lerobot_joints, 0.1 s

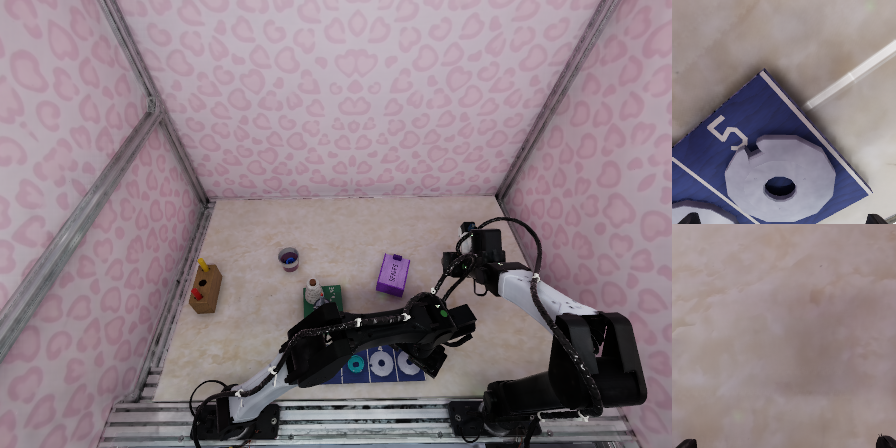R joints 2 84 47 -13 2 2, 382 -295 109, 64 0 -77, 0 -100 0, 80. L joints -73 133 113 -69 0 -34, 131 -131 49, -1 0 -100, -63 -78 0, 78. Camera -115 61 884, 64 0 -77, -1 -100 -1
{"right_j1.pos": 1.8, "right_j2.pos": 83.7, "right_j3.pos": 47.4, "right_j4.pos": -13.2, "right_j5.pos": 1.6, "right_j6.pos": 1.7, "right_grip.pos": 87, "left_j1.pos": -73.2, "left_j2.pos": 133.3, "left_j3.pos": 112.9, "left_j4.pos": -69.1, "left_j5.pos": 0.4, "left_j6.pos": -33.9, "left_grip.pos": 85}

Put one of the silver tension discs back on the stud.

{"right_j1.pos": 1.8, "right_j2.pos": 83.7, "right_j3.pos": 47.4, "right_j4.pos": -13.2, "right_j5.pos": 1.6, "right_j6.pos": 1.7, "right_grip.pos": 87, "left_j1.pos": -73.3, "left_j2.pos": 133.8, "left_j3.pos": 109.7, "left_j4.pos": -65.1, "left_j5.pos": 0.0, "left_j6.pos": -34.2, "left_grip.pos": 86}
